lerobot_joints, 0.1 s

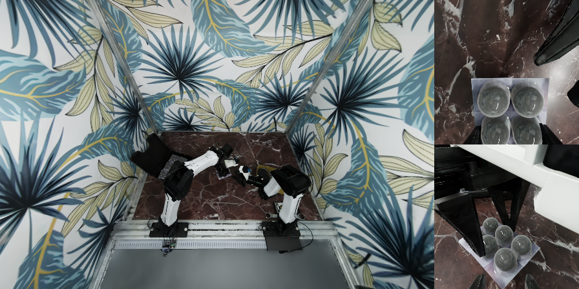R joints 21 111 20 78 -42 -8, 297 -66 81, 42 89 -18, 90 -43 -2, 34. L joints -41 116 92 -53 6 28, 315 2 81, 7 -22 -97, -94 -33 1, 50. Camera -103 63 900, 62 -2 -78, -1 -100 2
{"right_j1.pos": 21.4, "right_j2.pos": 111.2, "right_j3.pos": 20.2, "right_j4.pos": 78.4, "right_j5.pos": -42.0, "right_j6.pos": -8.0, "right_grip.pos": 37, "left_j1.pos": -41.2, "left_j2.pos": 116.2, "left_j3.pos": 92.1, "left_j4.pos": -53.5, "left_j5.pos": 6.1, "left_j6.pos": 28.0, "left_grip.pos": 54}

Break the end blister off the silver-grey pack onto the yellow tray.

{"right_j1.pos": 21.8, "right_j2.pos": 112.2, "right_j3.pos": 19.9, "right_j4.pos": 80.6, "right_j5.pos": -40.6, "right_j6.pos": -7.3, "right_grip.pos": 37, "left_j1.pos": -41.1, "left_j2.pos": 116.7, "left_j3.pos": 92.5, "left_j4.pos": -53.6, "left_j5.pos": 6.3, "left_j6.pos": 28.2, "left_grip.pos": 50}
